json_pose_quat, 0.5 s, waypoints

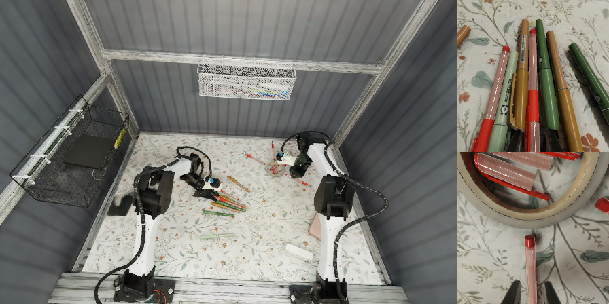R 492 -295 32, 5 3 -100, 85 -53 2, 21. L 365 85 13, -28 -74 -61, -94 35 0, 24. Camera -69 31 871, 63 0 -77, 4 -100 2
{"right": {"position": [0.492, -0.295, 0.032], "rotation": [0.001, -0.874, -0.484, -0.027], "gripper": 0.021}, "left": {"position": [0.365, 0.085, 0.013], "rotation": [0.362, 0.512, -0.738, 0.249], "gripper": 0.024}}

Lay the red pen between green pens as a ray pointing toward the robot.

{"right": {"position": [0.452, -0.219, 0.098], "rotation": [0.059, -0.992, -0.106, -0.037], "gripper": 0.044}, "left": {"position": [0.364, 0.085, 0.001], "rotation": [0.352, 0.521, -0.742, 0.233], "gripper": 0.000}}
